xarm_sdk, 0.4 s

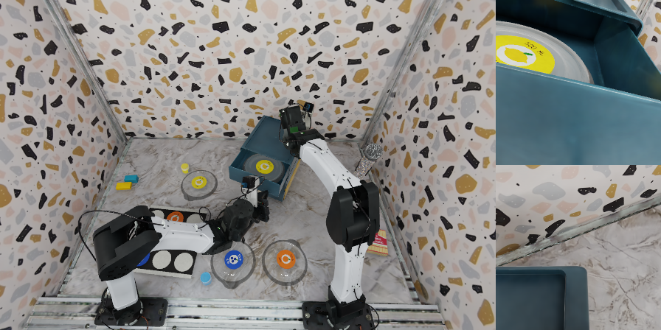R 536 -227 235, 75 -34 -57, -41 -91 0, 14. L 322 -91 169, 84 -51 -19, -43 -84 33, 0. Camera -139 -43 866, 64 1 -77, 2 -100 0
right.set_servo_cartesian([535.6, -226.8, 235.3, 179.9, -55.4, -24.1])
right.set_gripper_position(125)
left.set_servo_cartesian([321.7, -91.3, 169.3, 120.1, -67.4, 30.6])
left.set_gripper_position(0)

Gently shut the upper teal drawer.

right.set_servo_cartesian([534.7, -226.4, 229.4, 179.0, -54.8, -23.4])
right.set_gripper_position(0)
left.set_servo_cartesian([382.5, -119.4, 172.8, 113.6, -68.3, 36.3])
